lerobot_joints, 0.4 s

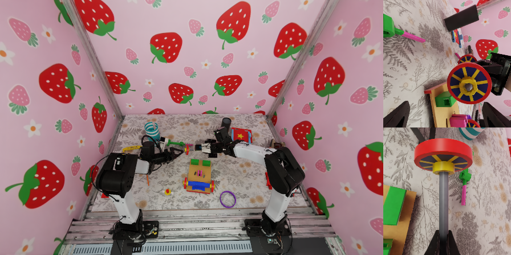R joints 30 106 67 -9 -22 -63, 380 -16 92, 36 63 -68, 88 1 47, 10. L joints -8 104 37 37 55 -42, 357 122 86, 40 -87 -28, -24 -39 89, 84. Camera -132 66 863, 67 -2 -74, -2 -100 1
{"right_j1.pos": 30.4, "right_j2.pos": 106.0, "right_j3.pos": 66.8, "right_j4.pos": -8.8, "right_j5.pos": -21.8, "right_j6.pos": -63.3, "right_grip.pos": 10, "left_j1.pos": -7.5, "left_j2.pos": 103.7, "left_j3.pos": 36.6, "left_j4.pos": 37.3, "left_j5.pos": 55.1, "left_j6.pos": -41.8, "left_grip.pos": 87}

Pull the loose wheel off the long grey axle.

{"right_j1.pos": 30.8, "right_j2.pos": 105.0, "right_j3.pos": 65.5, "right_j4.pos": -6.7, "right_j5.pos": -20.1, "right_j6.pos": -63.0, "right_grip.pos": 0, "left_j1.pos": -6.4, "left_j2.pos": 112.8, "left_j3.pos": 37.6, "left_j4.pos": 63.2, "left_j5.pos": 66.4, "left_j6.pos": -59.9, "left_grip.pos": 88}
